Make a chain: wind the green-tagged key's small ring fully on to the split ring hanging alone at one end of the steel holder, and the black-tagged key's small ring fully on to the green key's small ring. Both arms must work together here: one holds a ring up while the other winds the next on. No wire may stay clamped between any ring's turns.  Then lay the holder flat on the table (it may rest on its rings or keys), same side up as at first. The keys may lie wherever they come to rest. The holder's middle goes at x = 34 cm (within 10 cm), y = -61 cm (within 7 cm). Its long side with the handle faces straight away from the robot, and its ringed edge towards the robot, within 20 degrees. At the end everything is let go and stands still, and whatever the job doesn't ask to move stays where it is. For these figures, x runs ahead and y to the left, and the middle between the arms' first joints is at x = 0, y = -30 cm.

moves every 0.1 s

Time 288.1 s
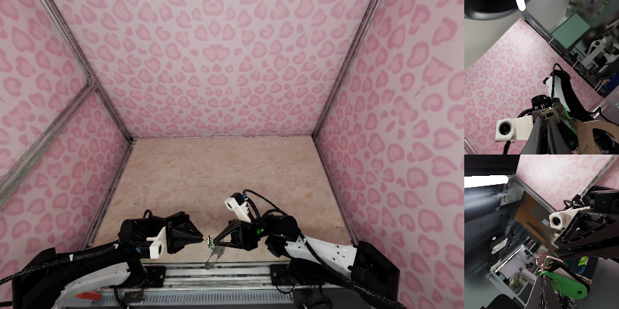C550 R489638284415463462449574543001 L480635289585459468506569427008

hold
hold
R499503507500505498499 L499502508499497508500
R499506515500509496499 L499504515497495516500
R499508521500513495499 L499505521497493522500
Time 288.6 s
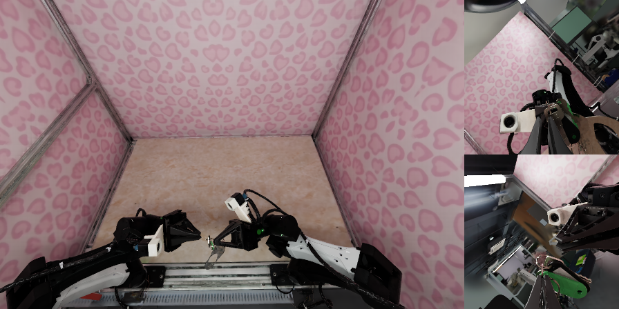C550 R489638285414465464451575545001 L477634292589464471505569428008

R498510526500515495499 L504508523496494526500
R496512529499517494499 L508517526494494530500
R495514530499517494499 L508524526493494533500
R496513531499518494499 L507526526494494533500
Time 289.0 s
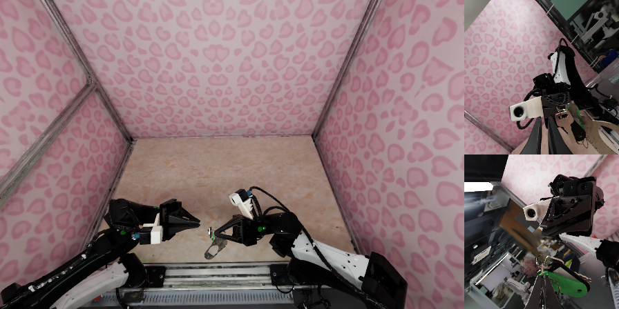C550 R489641292408470476462576552001 L477631299597485480496569427008

R496513531499518494499 L504527523495494533500
R497512531499518494499 L503528522496494532500
R498510530500518495499 L502530521497494532500
R498509530501518495499 L501529521500492532500
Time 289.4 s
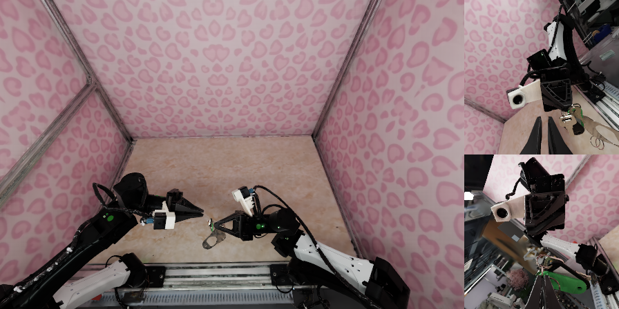C550 R488645298404476489474579556001 L479633306599508487485565425008

R499507530502518496499 L499527520502492531500
R499505530502518496499 L498526519504492531500
R500503530503518497499 L496522518505492530500
R500500529503518497499 L497521517506492530500
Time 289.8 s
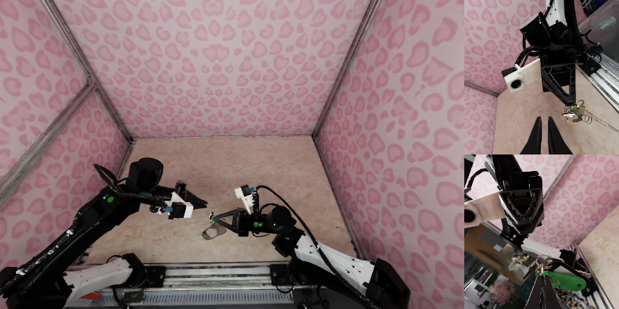C550 R487652307401485505491581558001 L480638316592539498474559424008

R500497529504518498499 L496520518507492529500
R500496530504518498499 L496520519509492529500
R500495530505517498499 L496519521510492528500
R500495530505517498499 L496518521511492528500
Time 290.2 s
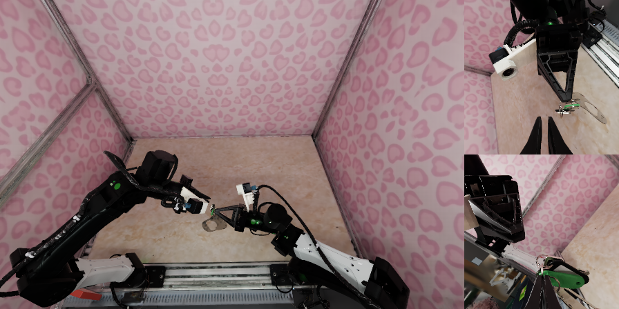C550 R486656315403491521506581559001 L481642322578562509465556425008

R500494529505517498499 L496517522511491527500
R500493528505517498499 L496516523512490527500
R500492527505516499499 L496515524513490526500
R499491525505515499499 L495513524514490524500
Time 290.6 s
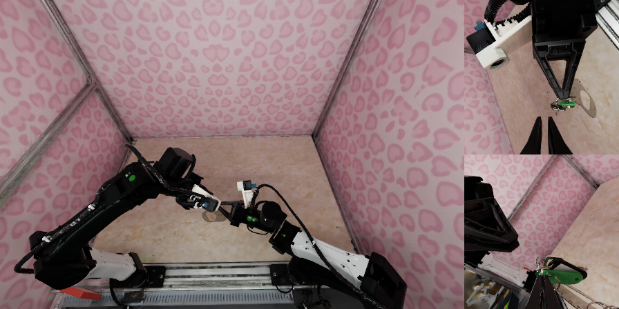C550 R486660323407498536521579558001 L482646328560577523458554427008

R499489522505514500499 L494511522513491522500
R499486519505512501499 L494508519512492519500
R500482513506508503499 L495504512509495513500
R500482511505507503499 L496503510507496510500
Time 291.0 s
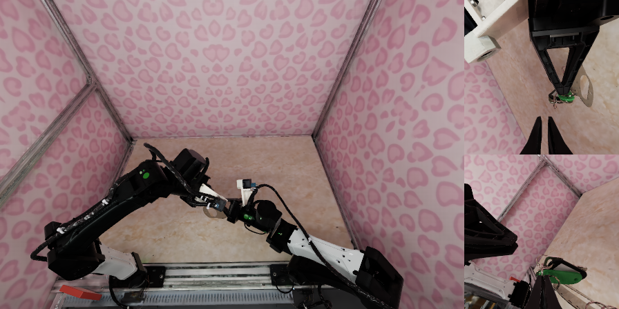C550 R486662328411502545530577556001 L482649333545583534454554430008

R499481510505506504499 L497502509506496509500
R498481510505505504499 L500502509506497509500
R498482510505505503499 L502503509506497509500
R498480510506505504499 L501503509507496509500
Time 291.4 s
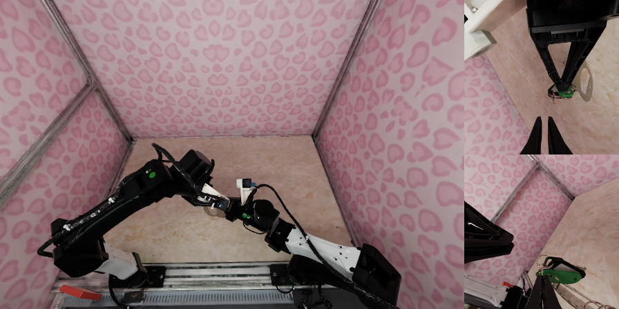C550 R486664330414504550535576554001 L482650335538584539452554431008

R498478508506505505499 L500502507506497507500
R498478505505503505499 L500500505504498505500
R498475503505502506499 L500498503503498503500
R499474502506501507499 L501498501
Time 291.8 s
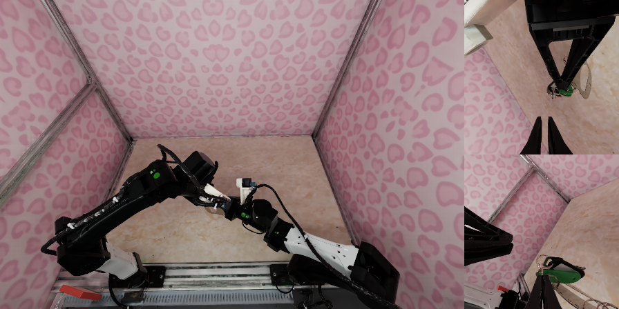C550 R486665332416505554539575553001 L481651337532584544451554432008

R498475501505500506499 L502498500
R498476500505500506499 L502498500
R498477500505499506499
R499483500504499505499
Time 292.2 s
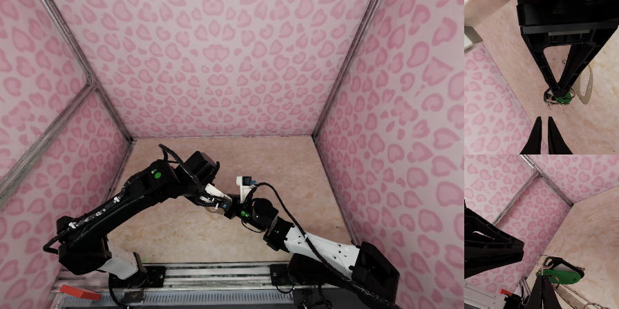C550 R485661333416501554536575555001 L482650337531584545451555432008

R500490500503500503499
R500495499
R500498499
R500499500
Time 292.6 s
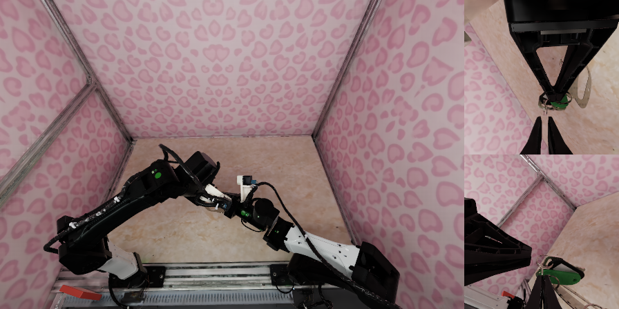C550 R485659333416498554535575557001 L482650337531584545451554432008

hold
hold
hold
hold
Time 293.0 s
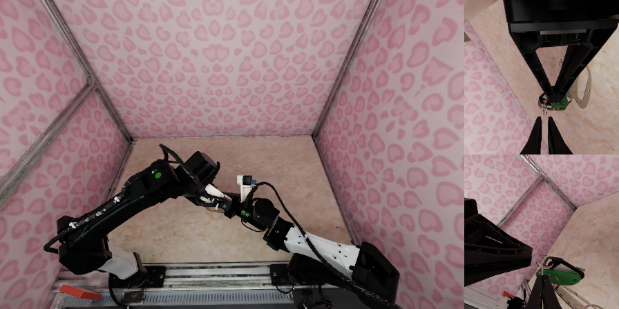C550 R485659333416498554535575557001 L482650337531584545451554432008

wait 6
L501502500
L501503501
L502506502
L503508503
L503508503
L502507503
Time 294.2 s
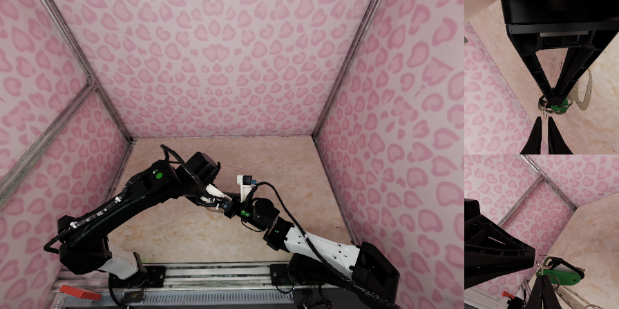C550 R485659333416498554535575557001 L482651337531584545451555432008

L502506502
L501506502
L501506502
L501506501
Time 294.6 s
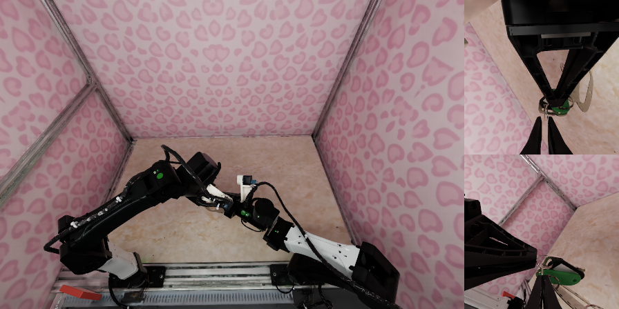C550 R485659333416498554535575557001 L483651337531584545451555432008

L500505501
L500502501
hold
hold
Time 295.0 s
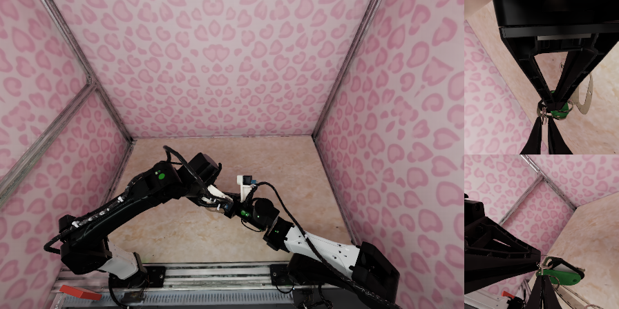C550 R485659333416498554535575557001 L483652337531584545451554432008

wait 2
L500500500
hold
L500500500500501500495
L500500500500501500495
hold
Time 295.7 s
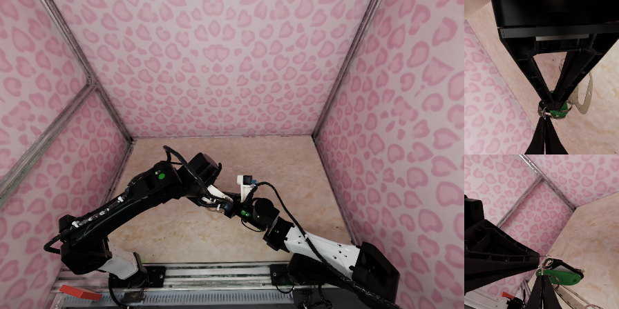C550 R485659333416498554535575557001 L483652337531584545450554432002

hold
hold
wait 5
R501498498500496500499 L500499498499502492500
R502497496500493500499 L500497496499503484500
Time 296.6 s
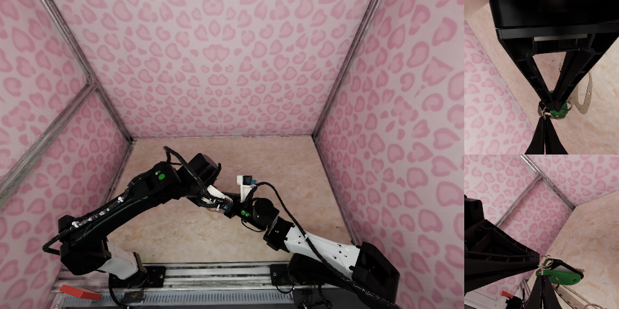C550 R485660333415500553536575556001 L483654337533584544451555432002

R502493493500490500499 L500494494500505477500
R502487492501488501499 L501487494501506473500
R503485492502488501499 L502485495501506472500
R502485493502488501499 L504486495501507472500
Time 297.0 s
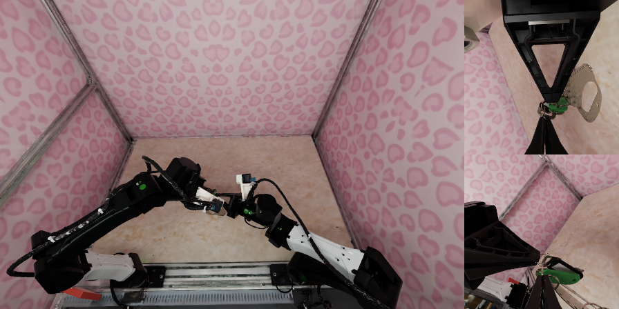C550 R486659331410502543530575559001 L481653335555573541464565433002

R502485487501487501499 L505485489499509473500
R503483482501487500499 L505483483497510473500
R503480477500486500499 L506479479496511473500
R503479476500486500499 L506478477494511473500
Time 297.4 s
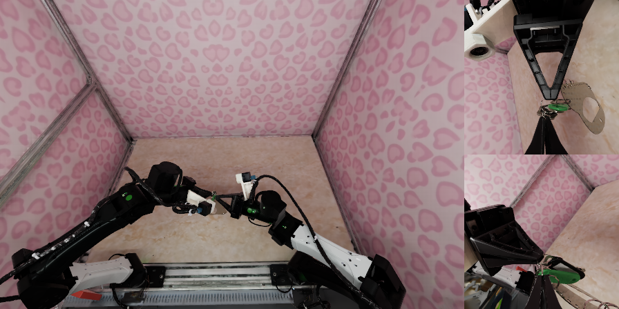C550 R487656327406503534524575561001 L480651332573558535474571435002

R503482476499486499499 L505480476494511474500
R503485476498486498499 L504483476493511474500
R503485476497487498499 L504483475493512474500
R503484476497487498499 L503482475493512474500
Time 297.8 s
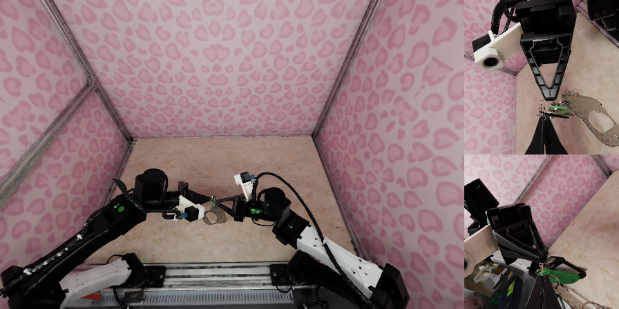C550 R487651319402505520517577562001 L481647324591536522488573433002

R503488483498491499499 L503484483495509481500
R503489484498491500499 L503485484495508483500
R503490486497492500499 L503486485496508484500
R502491486496492499499 L502487485496507484500
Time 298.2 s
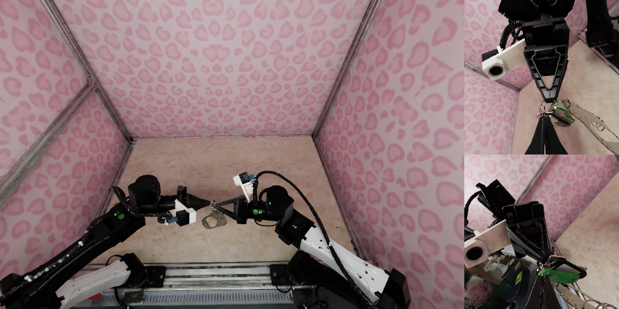C550 R488648314401506511512578562001 L481645319597520514495573432002

R502492490497494499499 L501488489497505488500
R502492491498495501499 L501488491497505490500
R502494492497496502499 L501490491497505492500
R502496492497496502499 L500491491497505492500
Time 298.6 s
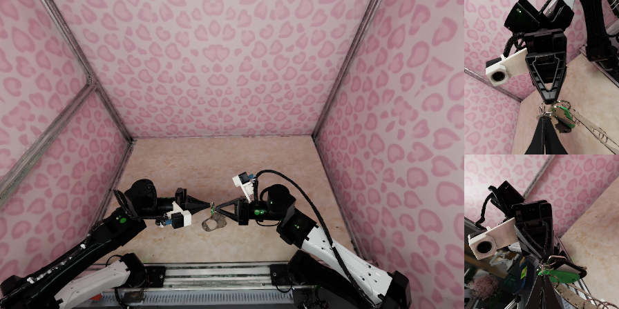C550 R488645312400506507509578562001 L482643317599511509498572431002

R502496492497495502499 L499491490498504492500
R501496492497495502499 L499491490498504492500
R501497494497496502499 L499491493498503494500
R501497496498498502499 L500492496499502496500
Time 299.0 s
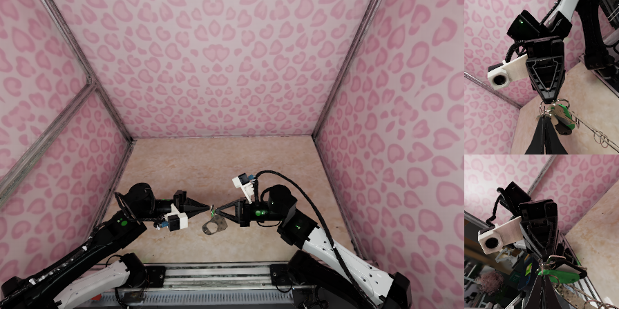C550 R489644309400504502505579561001 L482642314600504504500571430002

R501498499 L500493497499501497500
L500495499
L500496500
R500502501 L500497500
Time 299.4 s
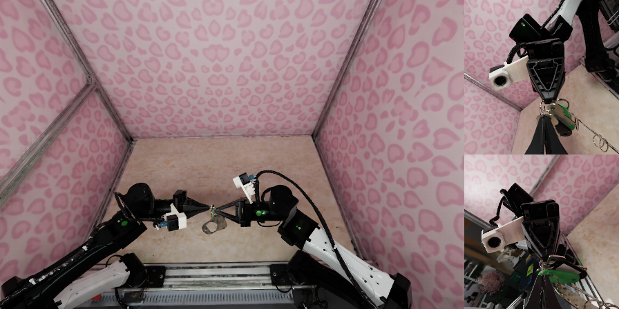C550 R489643309400503502504579561001 L482641314600503504500571430002

R500503501 L500497500
R500503501
R500504500
R499504500
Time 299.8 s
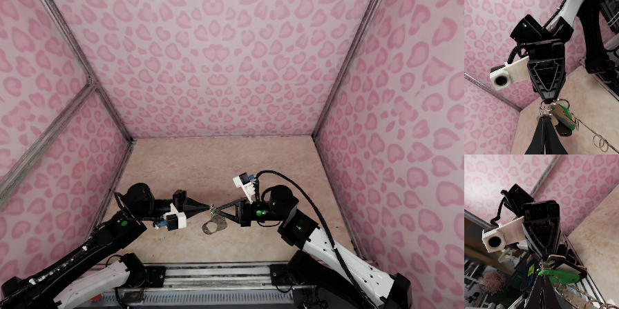C550 R489643309400502502503580560001 L482641314600502504501571429002

R499504500
R499504500
R500504501
R500503501
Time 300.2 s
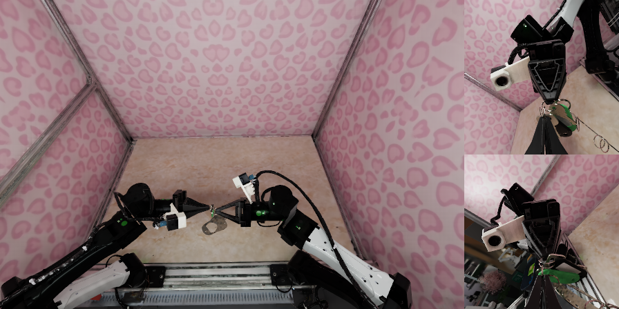C550 R489643308400502501502580560001 L482641314600502503501571429002

R500503501
R500503501
R500503501
R500503501
R500503501
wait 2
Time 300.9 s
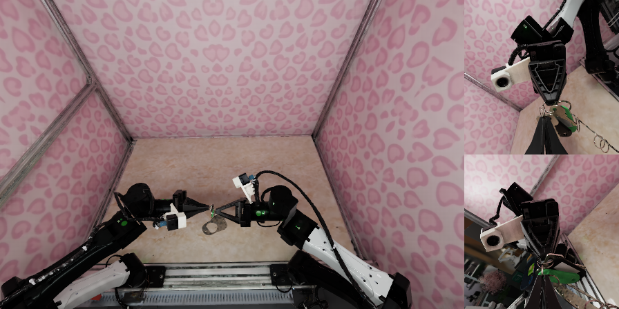C550 R489643308400503501503580560001 L482641314600502503501570429002

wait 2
R500496490498495504499 L500494489501505495500
R501491480496490509499 L500488478501510490500
R501486471495485513499 L500482470501514486500
R502481466494483516499 L500476464502517482500
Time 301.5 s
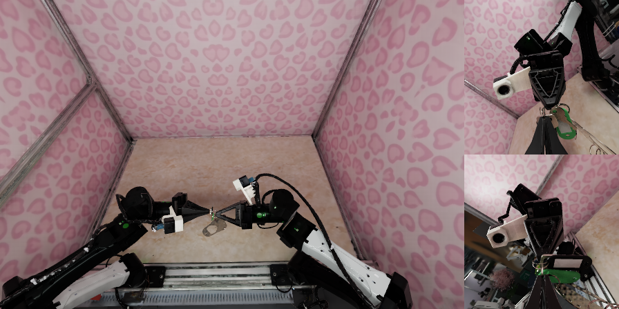C550 R489643305400496495493583556001 L482640309600496496500569428002

R501475463495481517499 L499472462503518480500
R501473461495480518499 L498472460503518479500
R501473464496481517499 L498471463503517480500
R502475467497483516499 L498475468502515482500
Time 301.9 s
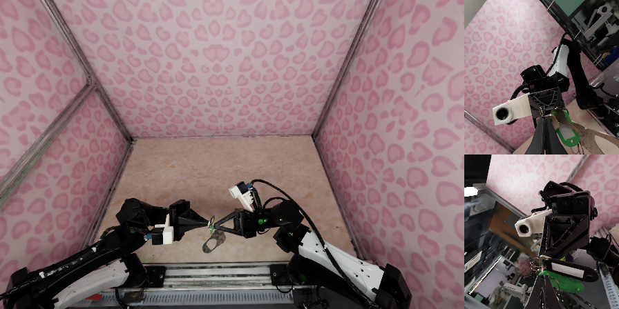C550 R489638295404481479472582550001 L483634299596481480499570429002

R502480474496486513499 L497479474502512485500
R502487482497491508499 L496486483501507489500
R501490486496492506499 L497489486501506491500
R500492488496493505499 L497492488500505492500
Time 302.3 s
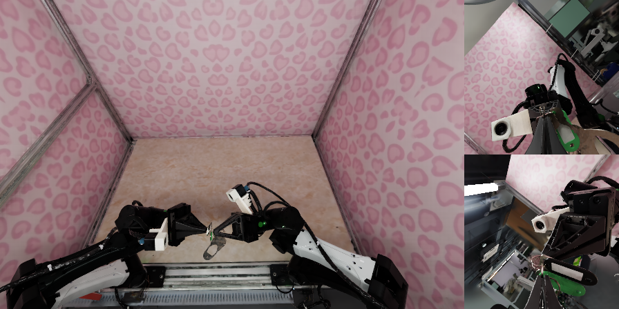C550 R489633289410469468457579544001 L483629293590470469500571430002

R499495488496493504499 L498493489500505493500
R499495489497494504499 L498495490499504494500
R500495490497495503499 L499495491499504494500
R499497491496495502499 L499495491499503494500
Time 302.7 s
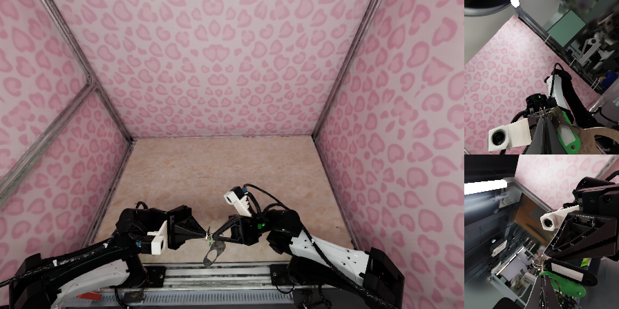C550 R489631285414465462451577541001 L483627289587466464499572430002

R498498492495495502499 L499495492499503494500
R497500495496497501499 L499497495499502495500
R498500498496498500499 L499498499498500496500
R497502501496500499499 L499499501498499497500
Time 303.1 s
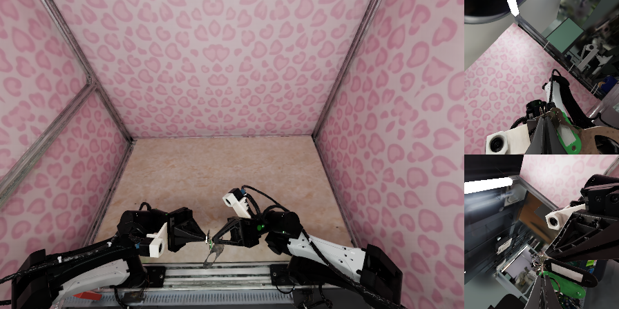C550 R489630284416463460447576538001 L483627287584463461499572431002

R497502501496500498499
R497503501497500499499
R497502501497500499499
R497502502497500499499 L500499502
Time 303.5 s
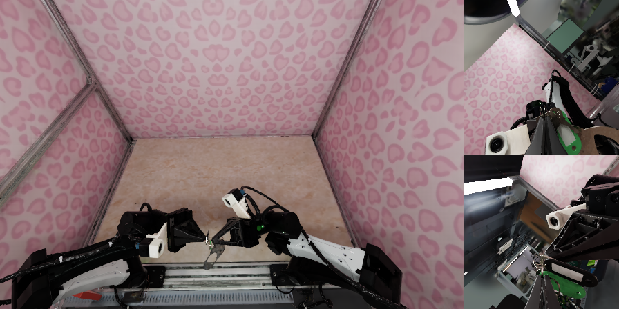C550 R489630283417462460447576537001 L483627287584463461500572430002

R498501502 L500498502
R498501502 L500498502
R498502501
R498502501
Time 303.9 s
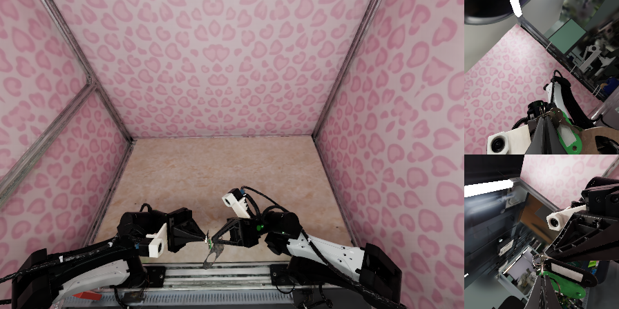C550 R489630284417461461447577536001 L483626287584461462501571430002

R498503501
R499503501
R499502500
hold
hold
R500502500
hold
hold
R499502500
R499502500
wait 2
R500500496499498500499 L501498496500501499500
R499499493499497501499 L501497493500502498500
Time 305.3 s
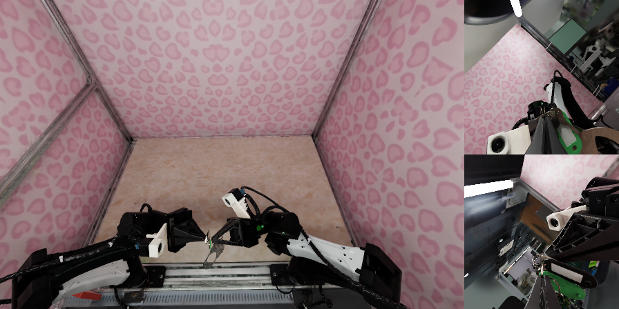C550 R489630283417461460447577536001 L483626287584461462501571429002

R499498490499496502499 L501496491500503497500
R500497490499496503499 L500496492501503496500
R500496492499497503499 L500495492501503496500
R499495492498497503499 L499494492500503495500
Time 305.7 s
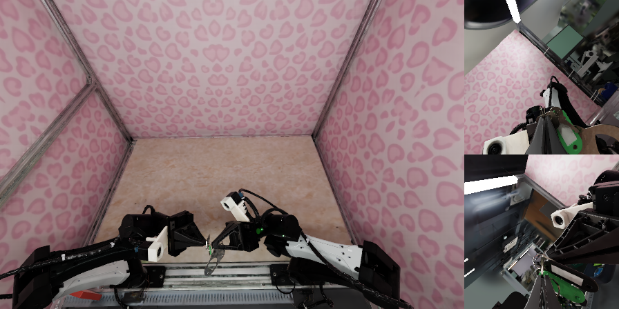C550 R489629280420459456443575534001 L483626284581459458500571430002

R499496493498497503499 L499494493500502496500
R499497497498499502499 L499496496500501497500
R499498500 L499497500
R499498501 L499497501
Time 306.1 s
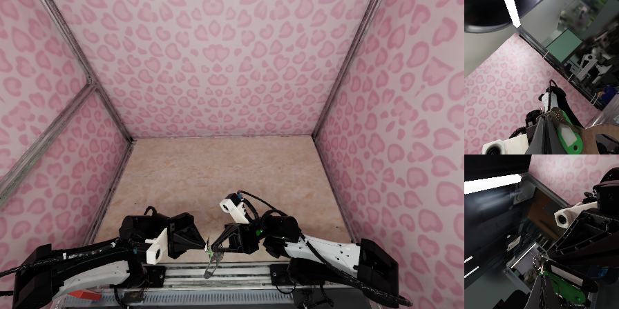C550 R489628278421457455441574532001 L483625282580458457500571429002

L499498500
L499498500
hold
hold
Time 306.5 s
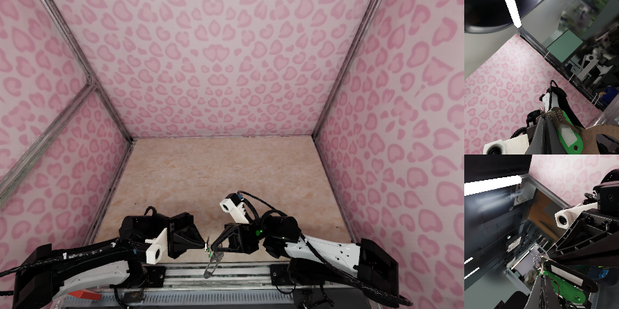C550 R489628278421457456441574532001 L483625283580457458500571429002

hold
hold
R499501500499499499499 L500498499
R497502500498499498499 L500498497501501498500
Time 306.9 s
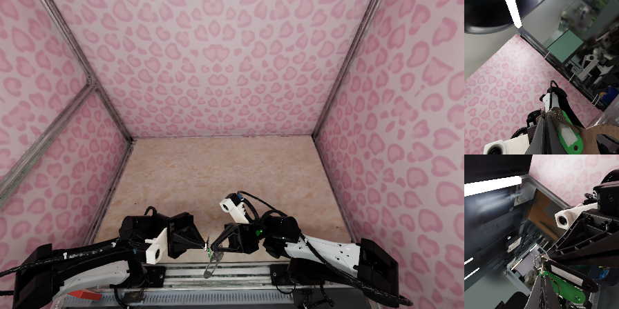C550 R489628278421457456441575531001 L483625283580457458501571429002

R496503500497499498499 L500497496
R495504501497499497499 L499496495501501497500
R495504502497499497499 L499497497
R495505504497500497499 L499497498
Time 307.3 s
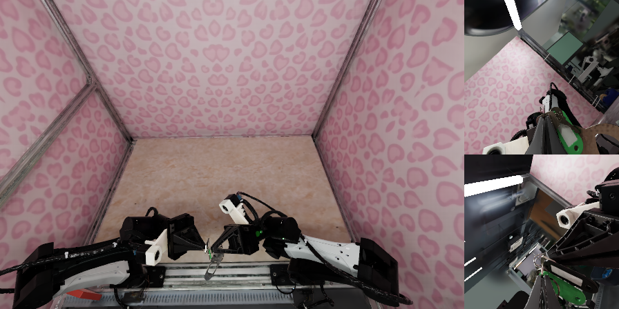C550 R489628277422456455441575530001 L483624282579456457501571429002

R495505504498500497499 L499498499
R495505504498500497499 L499498499
R495505504498501497499 L499498499
R495505504498501497499 L499498499
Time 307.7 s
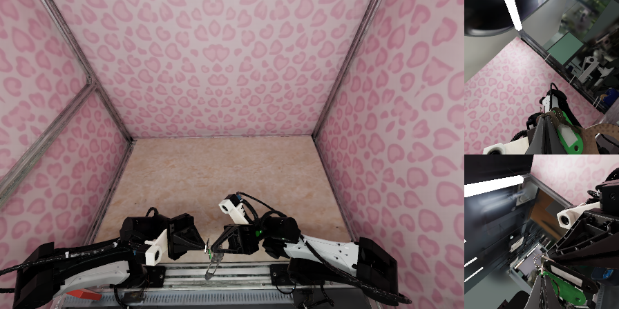C550 R489628278423456455440575529001 L483624282578455457501571429002

R495504503498501497499 L499498499
R495504503498501497499 L499498499
R496499495498497499499 L500494492501503497500
R497494488497494502499 L501490485500505495500
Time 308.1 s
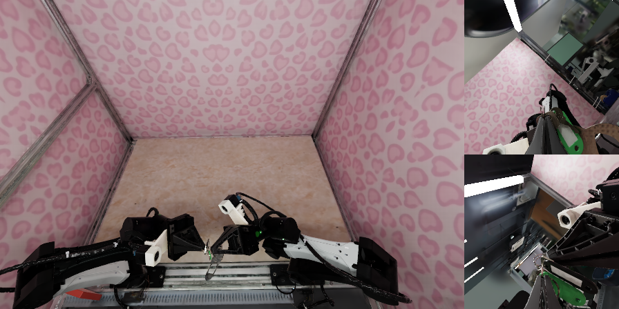C550 R489627276424455454439574528001 L483624280577455455501571430002

R497486481497492504499 L501483479500507493500
R498479479496492505499 L501477478500507493500
R499474480496493506499 L502472479500506492500
R500472481496493507499 L503471481500505492500
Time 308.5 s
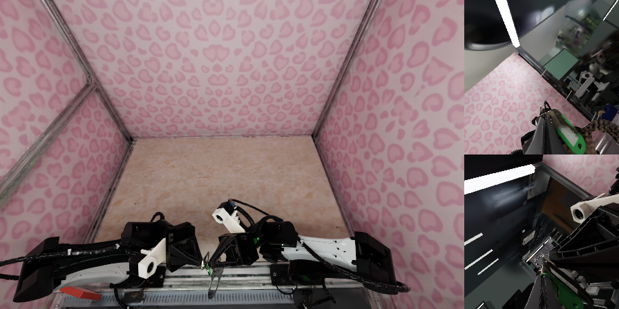C550 R489622268432450446433572519001 L483619272569449448499571429002

R500480489497496505499 L504479489500502494500
R499488497497499503499 L503487497500500497500
R499494503 L503493502
R499495503 L503495503
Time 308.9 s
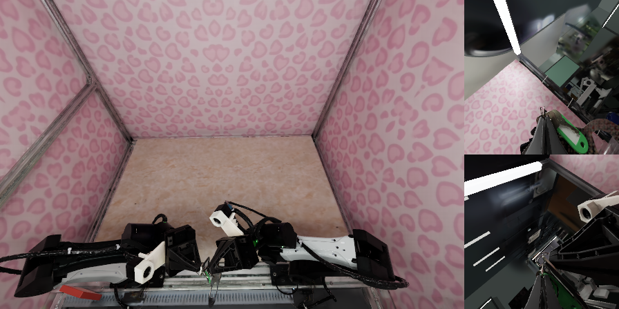C550 R489619265435448445431570515001 L483616269566447447500571429002

R499496503 L503495502
R500496503 L503495502
R500496502 L503496502
R499498502 L503498502
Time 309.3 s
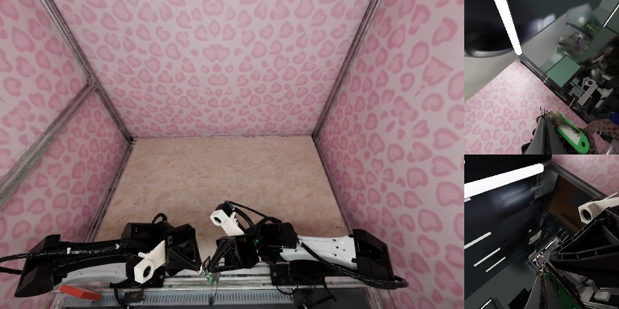C550 R489618266436446445429569515001 L484614270565446447501571429002

R499500502 L502500501
R498501501 L502501501
R498501501 L502501501
R498502501 L502501501
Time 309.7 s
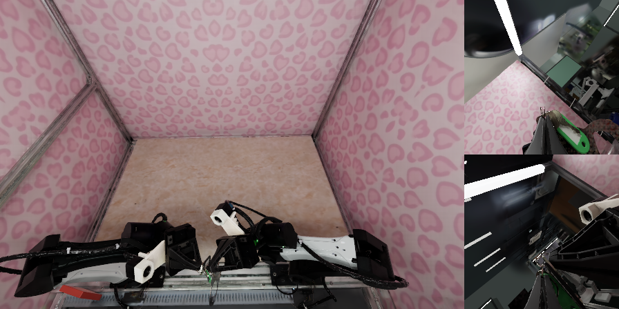C550 R489617266436446446429569515001 L484614270565446447501571430002

R498502501 L501502501
R498502501 L501502501
R498502501 L501502500
R498499498500499499499 L501498496500501499500
R498495494500498501499 L501494492500503498500
R499492491500497502499 L500490488500504497500
R498490490500496502499 L500488487500504496500
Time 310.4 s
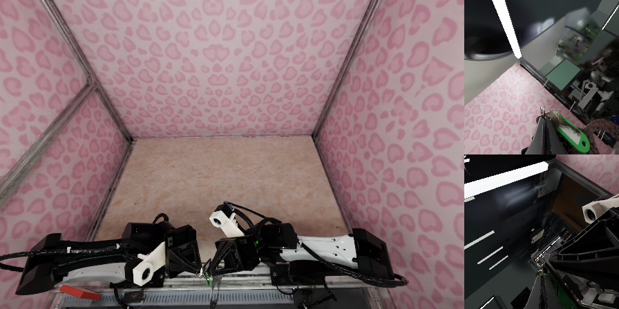C550 R490616264438445444428568513001 L484613268564446445501571430002

R498494494 L499492491500502497500
R498498498 L499495495
R498501501 L499499497
R498501501 L499499498
